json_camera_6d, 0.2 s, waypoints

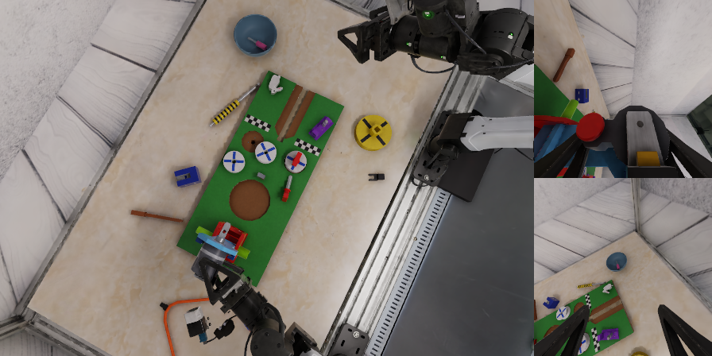R 179 -294 619, -59 -46 66, 77 -55 31, 88. L -114 169 640, -69 -72 11, 1 -16 -99, 76. Camera 845, 0 -13 -99
{"right": {"position": [0.179, -0.294, 0.619], "rotation": [-0.220, -0.698, -0.681, 0.773, -0.550, 0.315], "gripper": 0.088}, "left": {"position": [-0.114, 0.169, 0.640], "rotation": [-0.726, 0.678, -0.119, 0.011, -0.162, -0.987], "gripper": 0.076}}

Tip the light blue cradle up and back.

{"right": {"position": [0.179, -0.294, 0.619], "rotation": [-0.220, -0.698, -0.681, 0.773, -0.550, 0.315], "gripper": 0.088}, "left": {"position": [-0.112, 0.178, 0.637], "rotation": [-0.750, 0.661, -0.033, -0.005, -0.055, -0.998], "gripper": 0.073}}
